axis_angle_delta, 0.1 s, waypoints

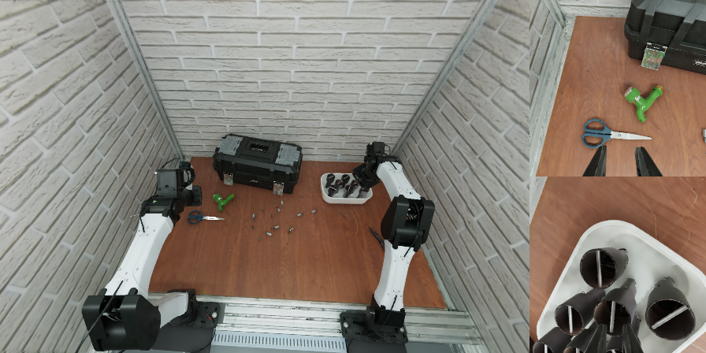R 537 -348 113, 40 -3 -92, -78 -53 -32, 16. L 349 333 234, 71 6 -70, 7 -100 -1, 21. Camera -93 37 870, 64 5 -77, 6 -100 -1

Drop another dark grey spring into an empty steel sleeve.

right position: 0.0 0.0 0.0; rotation: 0.36 -0.88 0.32 0.6; gripper: 1.7
left position: 0.0 0.0 0.0; rotation: -0.01 0.53 0.85 0.2; gripper: 2.1
